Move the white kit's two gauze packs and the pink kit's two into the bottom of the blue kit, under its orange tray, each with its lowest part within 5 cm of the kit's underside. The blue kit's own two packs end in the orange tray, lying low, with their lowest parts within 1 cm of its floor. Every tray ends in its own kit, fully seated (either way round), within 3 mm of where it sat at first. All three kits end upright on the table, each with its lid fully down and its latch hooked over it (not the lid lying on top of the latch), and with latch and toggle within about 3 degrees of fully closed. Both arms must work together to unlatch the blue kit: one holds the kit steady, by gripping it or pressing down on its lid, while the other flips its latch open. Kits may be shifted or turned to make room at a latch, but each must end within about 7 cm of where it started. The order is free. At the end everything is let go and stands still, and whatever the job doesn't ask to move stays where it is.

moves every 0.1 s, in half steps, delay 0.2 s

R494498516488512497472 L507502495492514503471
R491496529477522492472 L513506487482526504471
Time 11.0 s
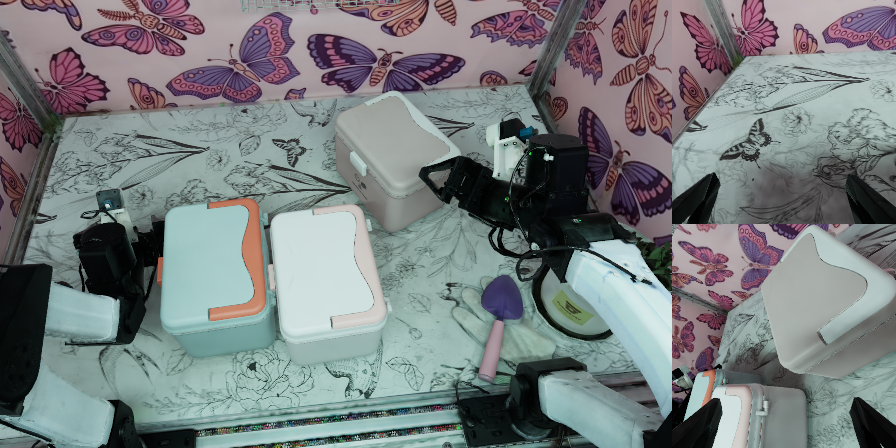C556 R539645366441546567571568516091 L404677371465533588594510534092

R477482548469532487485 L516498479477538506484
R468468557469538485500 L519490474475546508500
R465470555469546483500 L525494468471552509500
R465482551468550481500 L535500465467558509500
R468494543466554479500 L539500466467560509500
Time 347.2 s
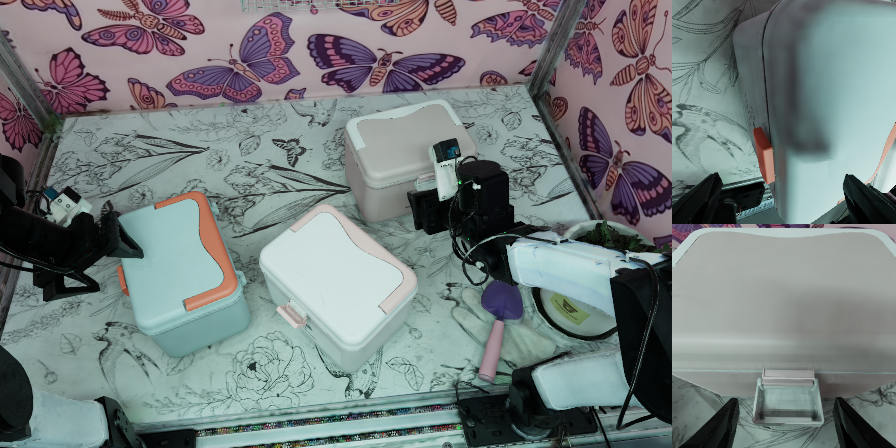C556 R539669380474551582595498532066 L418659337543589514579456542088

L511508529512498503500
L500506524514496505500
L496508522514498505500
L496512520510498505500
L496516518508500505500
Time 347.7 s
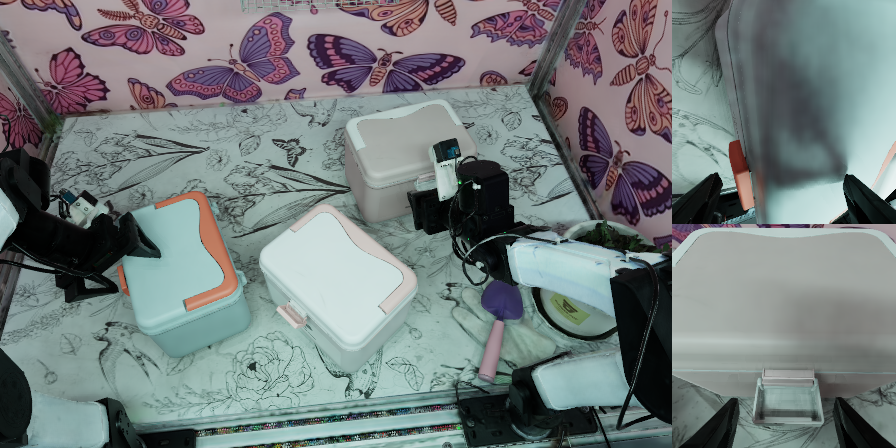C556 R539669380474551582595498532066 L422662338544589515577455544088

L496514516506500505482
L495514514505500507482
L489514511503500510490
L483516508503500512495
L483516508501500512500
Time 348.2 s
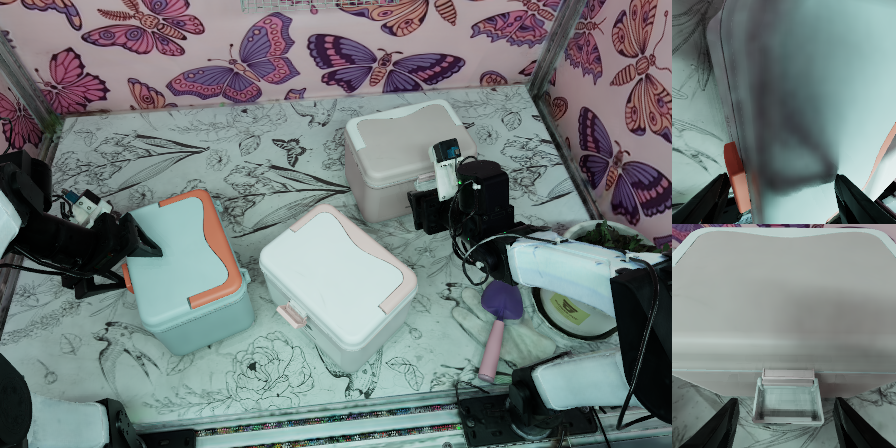C556 R539669380474551582595498532066 L424661340547586518575450543075

L483516508501500512500
L483516508501500512506
L483516508501500512500
L485516507501500512500
L485516507501500512500
L488506497497504512516
L491496489495506510516
L482480480495510508511
L474460473496512504500
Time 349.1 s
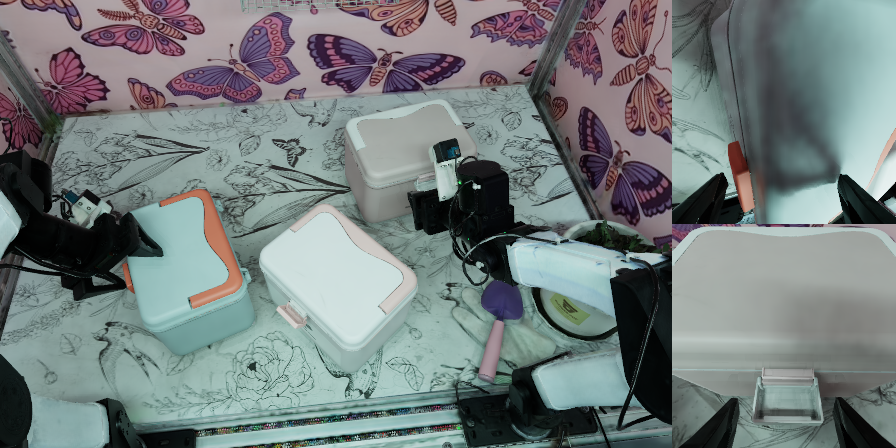C556 R539669380474551582595498531066 L424662339545587517576452544085

L458448476500510504500
L448448481502506504500
L450456481
L463466484502506502500
L469472489504504502500
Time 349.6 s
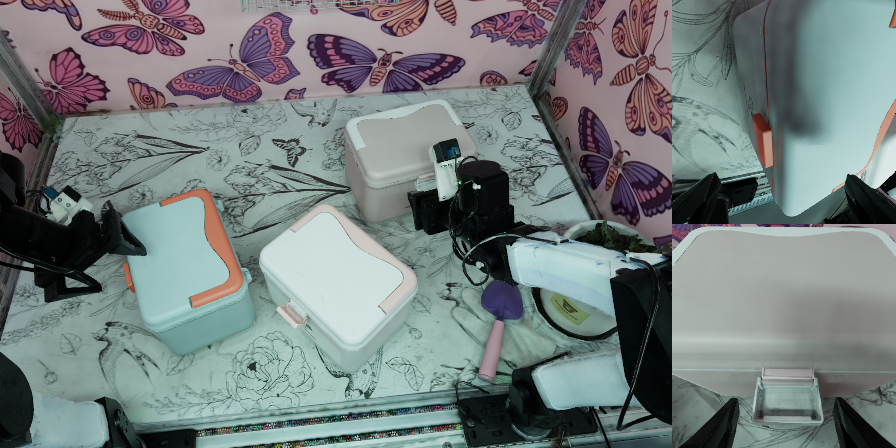C556 R539669380474551582595498531066 L418655336544589514578454543090

L470474495
L470476501506500505500
L472478503506500505500
L474482502504500504500
L474482504
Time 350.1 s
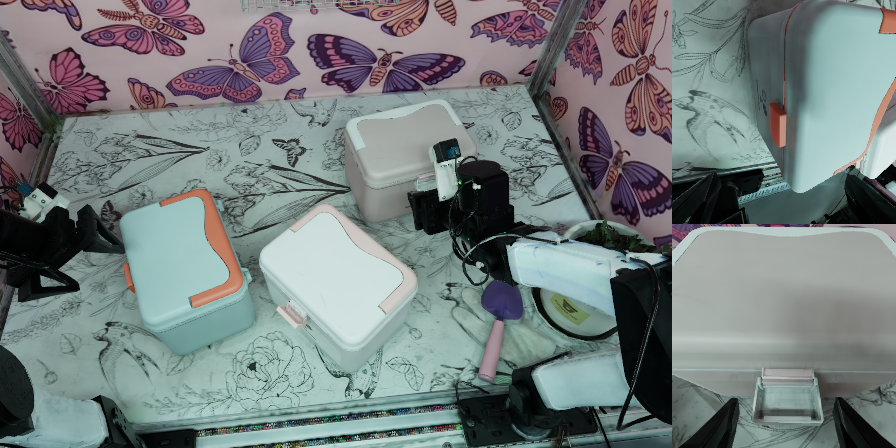C556 R539669380474551582595498531066 L413651334544589515578454543090

L473482505506500505500
L476484504506500505500
L480486502506500505500
L484488502
L487490505
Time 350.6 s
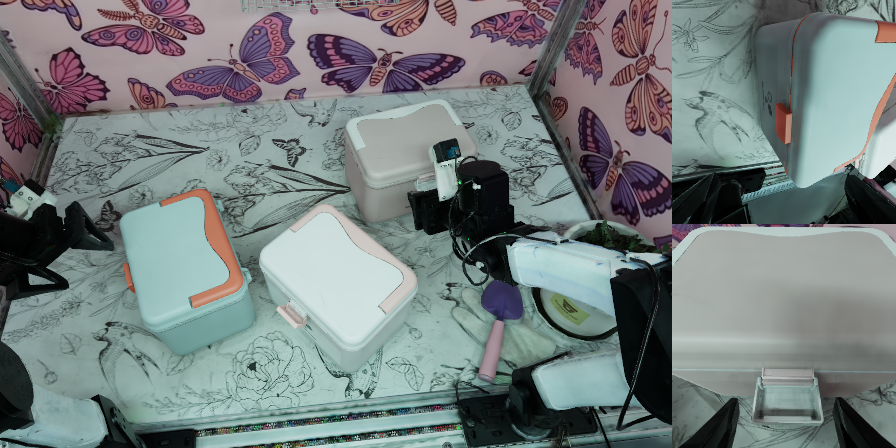C556 R539669380474551582595498531066 L410649334543589516577454544090

L487490505
L487490505
L489492505
L494498501
hold
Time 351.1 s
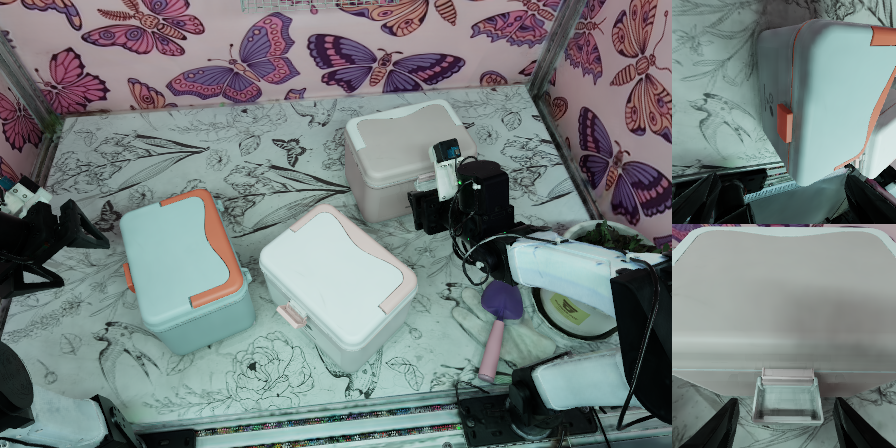C556 R539669380474551582595498531066 L409648334542589518578454543090

hold
hold
hold
R500500500500500500464
R500500500500500500464
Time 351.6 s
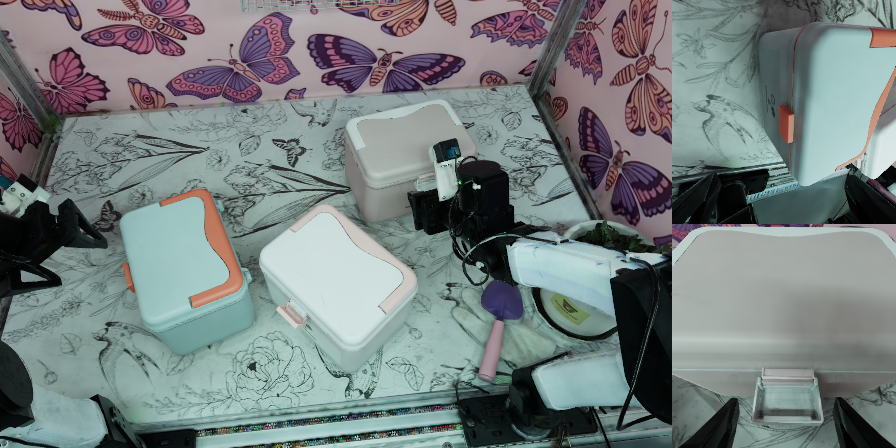C556 R539669380474551582595498531066 L408648334542589518578455542090

R500500500500500500481
R498500500500500500489
R498500500500500500489
R498500500500500500488
R503510490484500496490 L518500504506506505472
R506518478469500491490 L535500507511512511472
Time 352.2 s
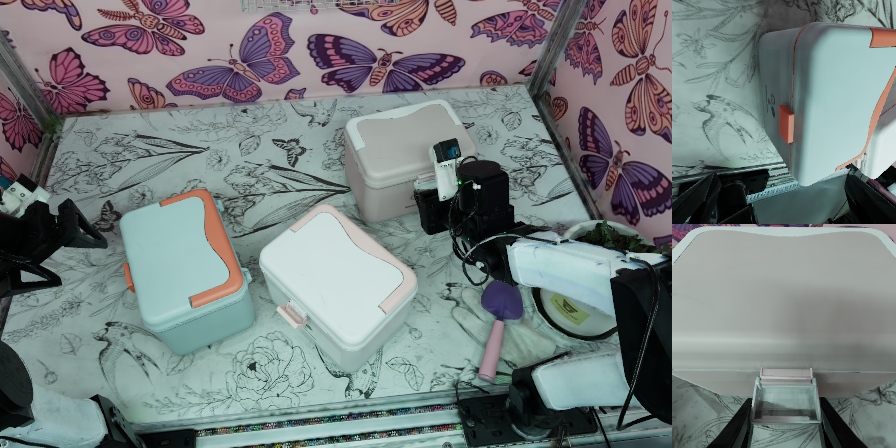C556 R539669380474551582595498531043 L408648334542589518578455542090

R509522471455500486490 L562498504517522516484
R512526463445500483490 L583496498520530518500
R511528465455500486490 L558496498519520514500
R512526461453498485490 L557498497519520514500
R512526463449498485490 L561502496519522516500
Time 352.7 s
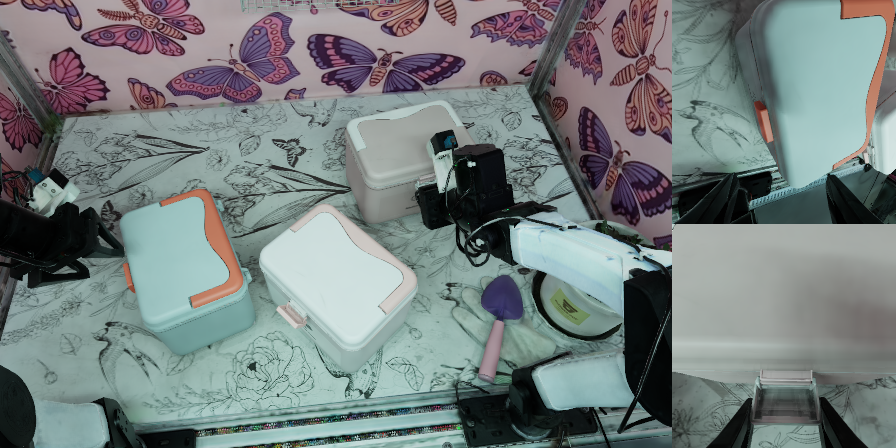C556 R540668379478565572595498531043 L419647334539590518586457528063

R509526467455498486490 L552502499517518514500
R509524467453498485490 L557498497519520514500
R510520463451498485490 L558500498523520514500
R510516463443498483490 L575502495525530516500
R512514461440498480490 L581500494529532515500
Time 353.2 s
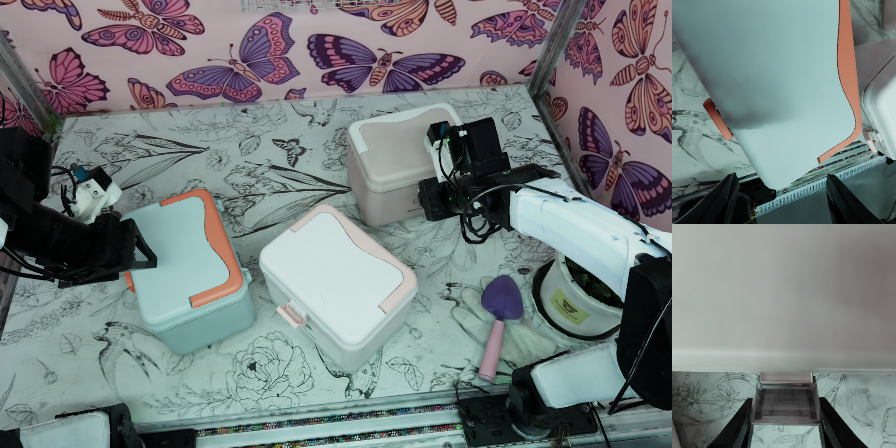C556 R540667376483580557595498531043 L431647331535592520592463509063

R512512459440498480490 L576498499531530515500
R512508455440498480490 L576500501531528515500
R507504473447498483490 L578500503531528513500
R501500490455498486490 L578500503533528513500
R501504492469498491490 L580500504533528511500
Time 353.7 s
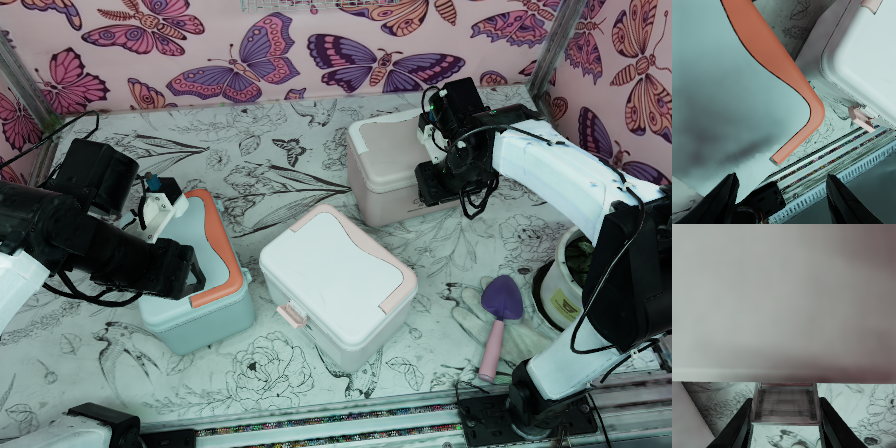C556 R540665376491594531595499532043 L448647325532592522594473477063

R503506490480498494490 L582500502535528511500
R506506484488498497523 L582500502535528509500
R506506484488498497523 L584502500533526509500
R503508486490498497516 L562502508526514506500
R503508488490498497500 L560502500522514504500
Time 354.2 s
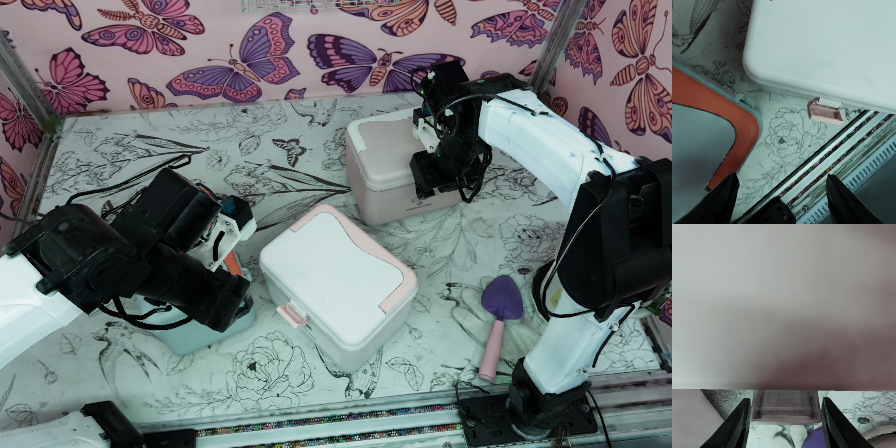C556 R540664377494598519595499532056 L465648320530591527585487448063

R503510490492498497500 L565502488520518502500
R501510494494500497500 L559498488516518500500
R500508496 L542496498512510497500
R500504498 L523490512511500493500
R495498514516500506500 L517486516511496493500
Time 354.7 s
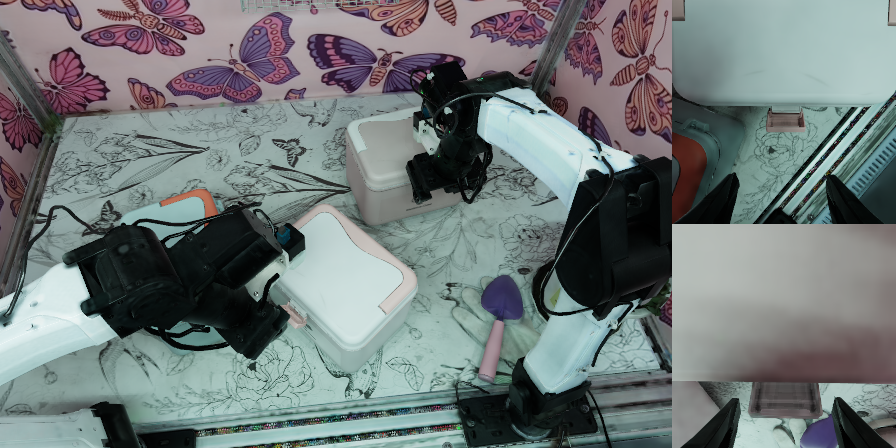C556 R541664375496599516595499532064 L476651315528592529575497434063

R489494527531500511500 L517486514511496491500
R489490529547500517500 L517486512509496491500
R489476527558500520500 L517486512509496491500
R489464531566500522500 L515488509507498493500
R489460535568500523500 L512490505505500494500
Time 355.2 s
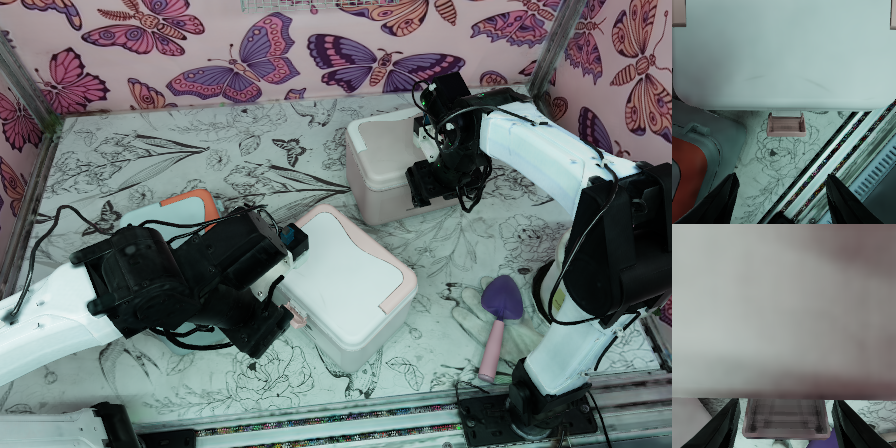C556 R540667375493597524595499532064 L477651316528591531576499434063

R489462535568500521500 L506492503
R489464533568500521500 L502494500
R489460531568500521500 L500496498
R489454533570502523500
R489446533572502523500
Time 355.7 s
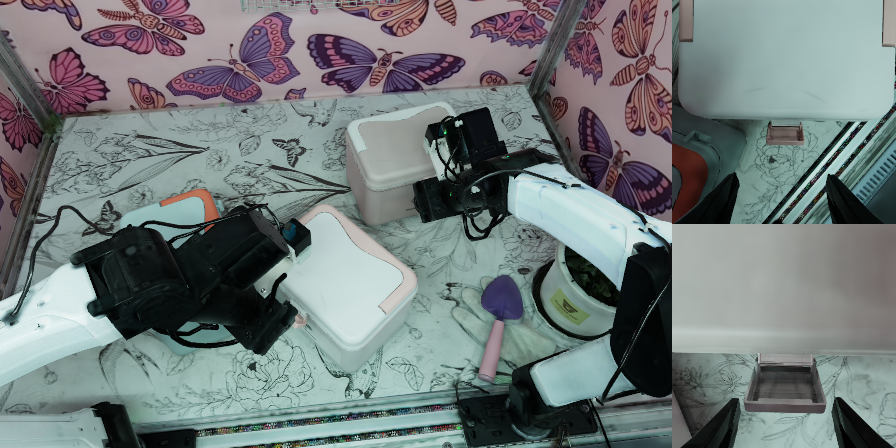C556 R541668374483583553595499532064 L478650317530589533576498435063

R491442531574502525500
R492452523560500520500
R492458519547500515500
R493464515535500511500
R495470510527500509500
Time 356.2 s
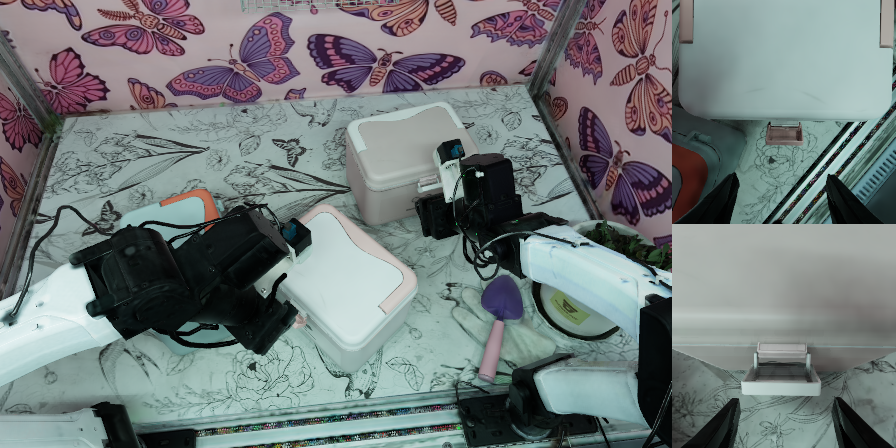C556 R541669374477563574595498531064 L479650317531589533576498435063

R498476504524500506500
R498480500520500506500
R498484498520500506500
R500486498518500506500
R498482500518500506500
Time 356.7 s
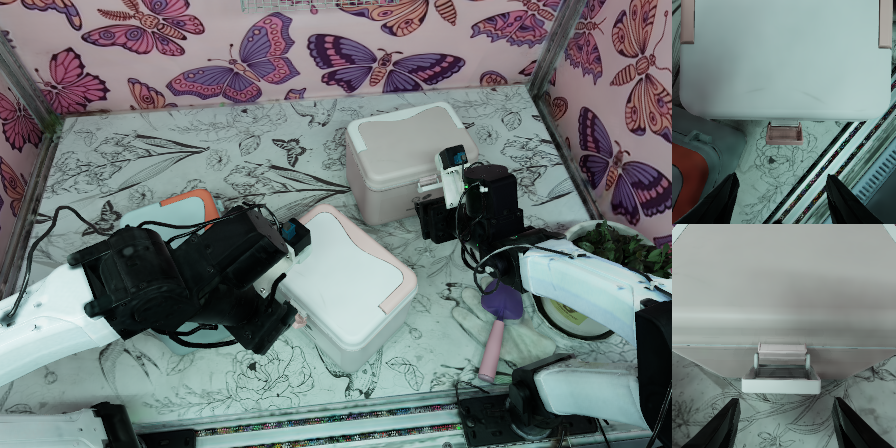C556 R541670374475557579595498531064 L479649317531589533576498435063

R498476504516500506500
R495472506516500506500
R495472506516500506500
R496474504514500505500
R498474504514500505500
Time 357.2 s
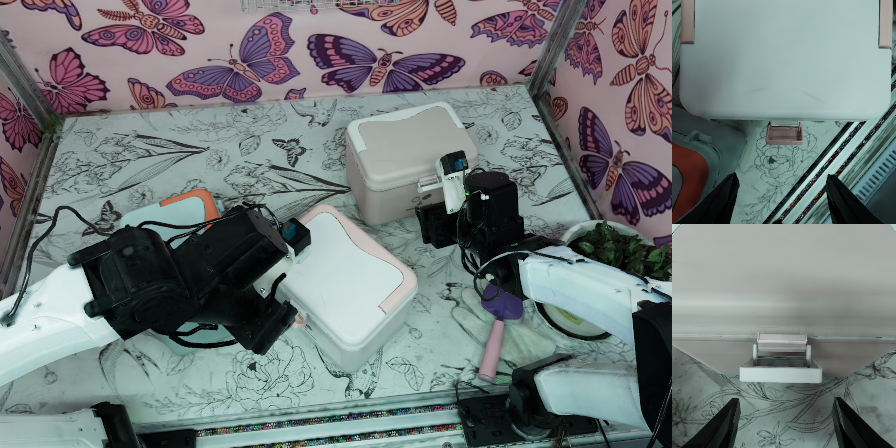C556 R542671374475556579595498531064 L479649317531589533576498435063

R498478504512500503500
R498486504508500503500
R498494502
hold
hold
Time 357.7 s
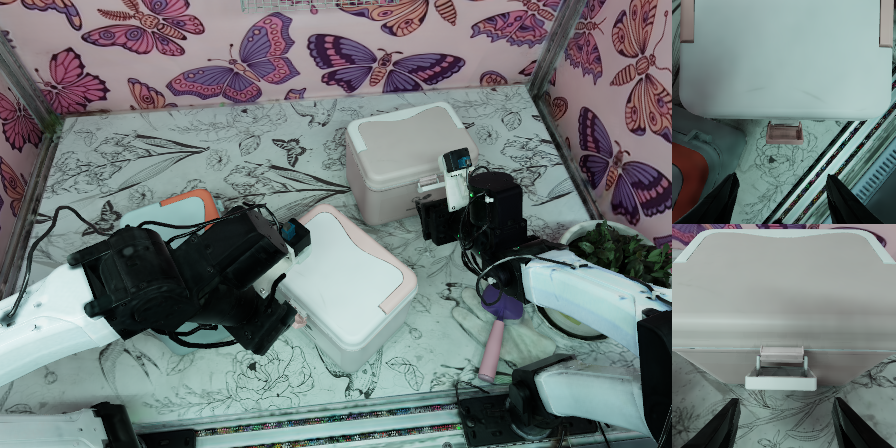C556 R542668374474550582595498531064 L478650317531589533576498435063

hold
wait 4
R497496510504502500500 L509502509511498487500
R492492519508502503500 L519502516524498476500
R490494523506502503500 L521512516533498465500
R488500525 L522516518540498462500
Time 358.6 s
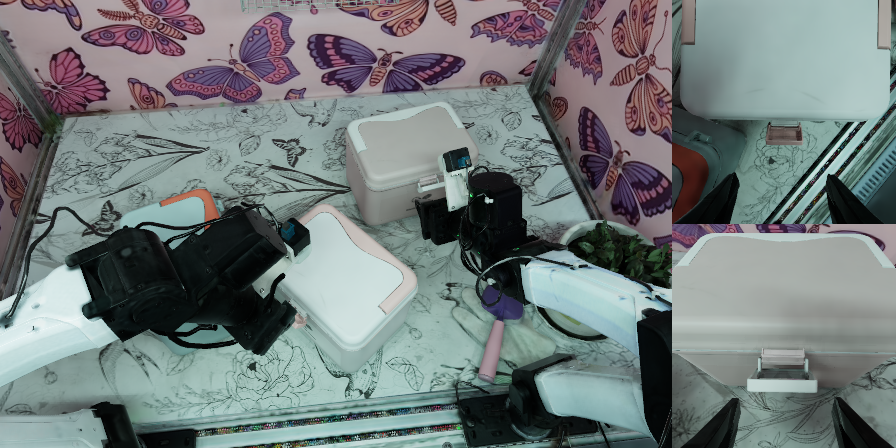C556 R541667375474549583595498531064 L479649317533588535576498435063

R492498519 L524520520542496458500
R492490517 L526518523544496456500
R494482516506502503500 L528514525547496454500
R494484516506502503500 L530508525547496452500
R496486516 L532506527545498452500
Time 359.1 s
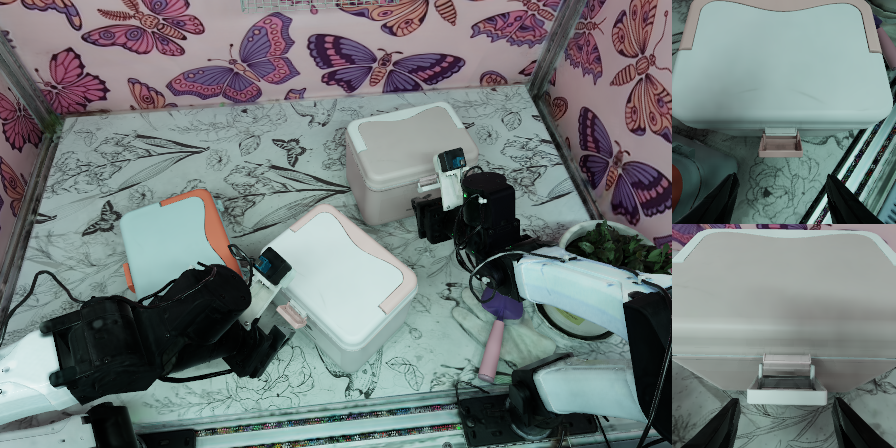C556 R540669376474549583595497531064 L479657315550571550574496433063

R497486514 L530504525540498456500
R497488512 L526500525536498461500
R497488510 L524484520529498469500
R497488510 L518480518522498478500
R499492508 L515484515515498485500
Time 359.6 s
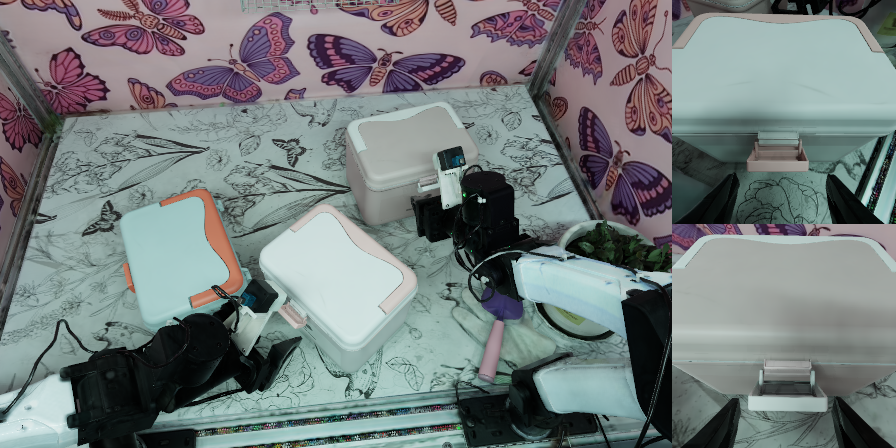C556 R540668377475548584595497530064 L481665317562549562573494432063

R500496504 L507500511509498493500
L503514508506498499500
L499522508
L499524508504496502500
L497520508
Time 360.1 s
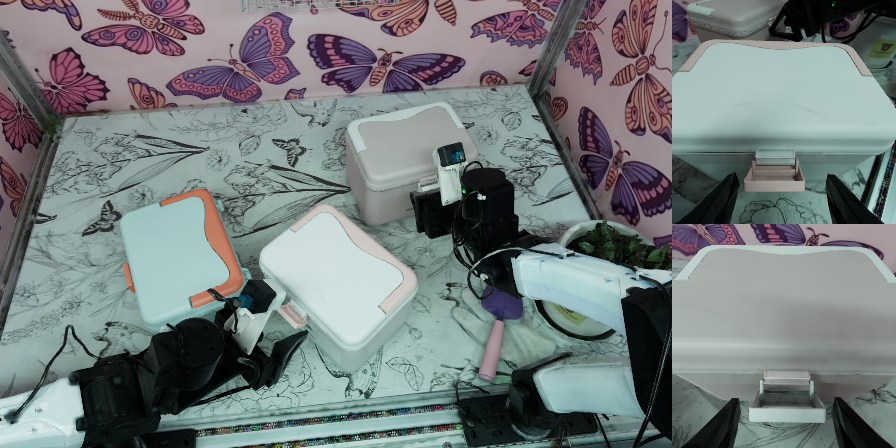C556 R539667378475547585595497530064 L483663318565540564572493431063

L499512508
L497508506
L497506506
L495506506
L495508506
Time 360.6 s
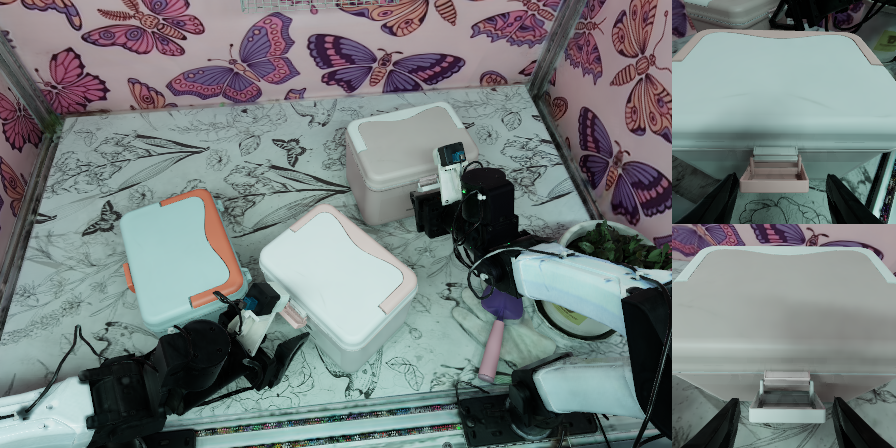C556 R539667378475546585595497530064 L483666319564541565573494432063

L496508504
L498506502
hold
hold
hold
